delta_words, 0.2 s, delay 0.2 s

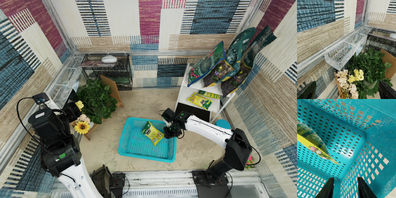R 124 785 326, -18 98 4, 95 17 27, 39. L -376 420 298, -54 21 81, 83 0 55, 94. Camera 895, -1 78 63, 100 1 0

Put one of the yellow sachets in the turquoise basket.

R left 18 up 11 away 23 tipaway 5 ccw 28 tipleft 9 open 8 L right 0
